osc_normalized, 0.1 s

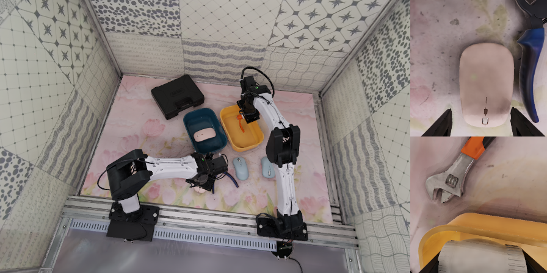R 511 -144 70, 25 -3 -97, -85 -48 -20, 73. L 153 44 42, 11 -1 -99, -27 -96 -2, 64. Camera -117 20 983, 47 3 -88, 10 -99 2

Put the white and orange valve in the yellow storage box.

[-0.001, 0.001, -0.045, 0.001, 0.014, -0.006, 0.32, 0.006, -0.008, -0.018, -0.006, 0.000, 0.000, -0.35]
